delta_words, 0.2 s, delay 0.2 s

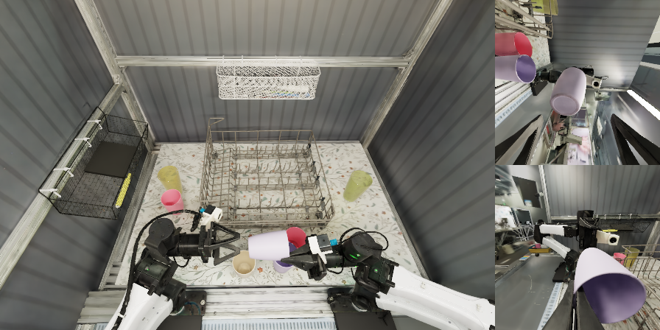R 99 609 180, -100 -5 -6, -6 2 100, 5. L -34 596 214, 100 2 3, 2 -100 4, 94. Camera 884, 0 77 63, 100 0 0

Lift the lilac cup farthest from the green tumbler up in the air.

R right 3 up 21 near 1 tipaway 2 tipleft 5 close 5 L up 4 near 3 tipaway 2 cw 1 tipright 1 open 1
